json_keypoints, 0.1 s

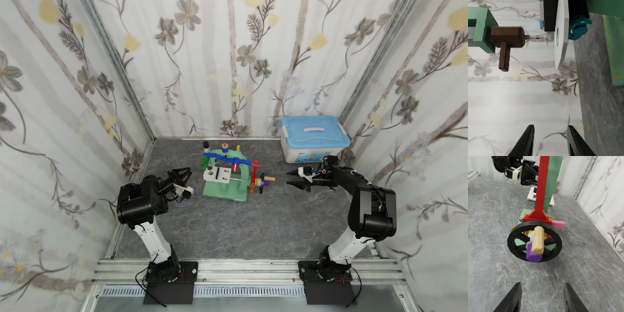R 338 -194 166, 21 95 -25, 95 -14 27, 40. L 393 277 139, 67 -74 -1, -1 1 -100, 32. Camera -126 60 897, 63 0 -78, 0 -100 0
{"right": {"points": [313.6, -307.4, 196.4, 309.8, -189.9, 158.2, 366.9, -198.0, 174.2]}, "left": {"points": [313.4, 366.5, 140.0, 393.3, 277.4, 112.3, 393.6, 276.8, 164.7]}}

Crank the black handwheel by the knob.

{"done": true}
